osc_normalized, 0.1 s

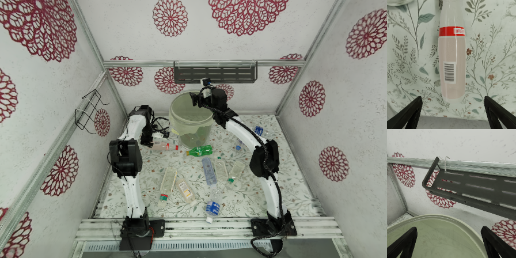R 596 33 347, 87 49 -5, 49 -87 0, 93. L 446 315 107, 12 -1 -99, -99 11 -12, 86. Camera -119 64 892, 64 0 -77, -1 -100 -1

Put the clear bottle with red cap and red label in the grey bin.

[-0.106, -0.051, -0.032, -0.038, 0.090, -0.004, -0.96, 0.016, 0.002, -0.081, -0.001, 0.004, 0.000, -0.82]
